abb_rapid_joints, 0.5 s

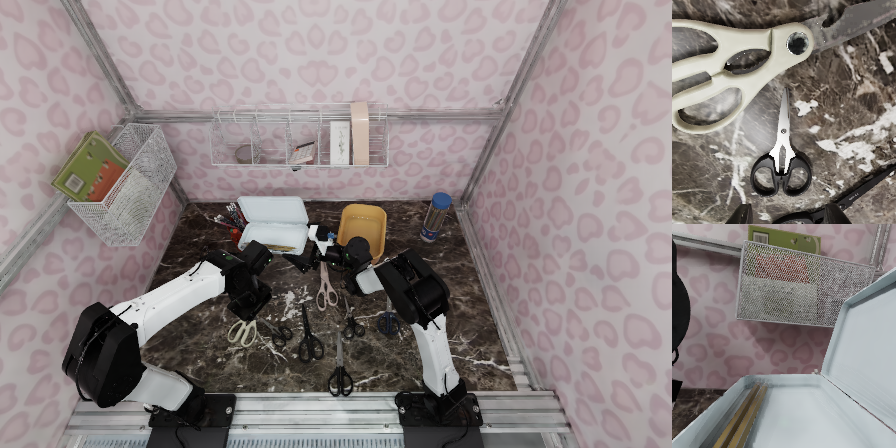R joints 32 123 61 82 -44 6, 373 69 226, 20 95 22, 96 -23 13, 86. L joints -30 86 61 -61 3 -85, 225 162 103, 2 -8 -100, 82 -57 6, 32. Camera -113 -59 885, 64 1 -77, 0 -100 -1
T_ROB_R: MoveAbsJ [32.3,123.1,60.8,81.8,-43.9,6.4], vmax, fine, tool0;
T_ROB_R: g_MoveTo 86.1;
T_ROB_L: MoveAbsJ [-29.6,85.9,60.8,-60.6,2.9,-85.3], vmax, fine, tool0;
T_ROB_L: g_MoveTo 32.2;

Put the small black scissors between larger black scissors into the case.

T_ROB_R: MoveAbsJ [32.4,123.2,61.3,77.1,-43.9,6.5], vmax, fine, tool0;
T_ROB_R: g_MoveTo 72.1;
T_ROB_L: MoveAbsJ [-33.5,89.7,60.0,-59.0,0.5,-86.8], vmax, fine, tool0;
T_ROB_L: g_MoveTo 33.4;
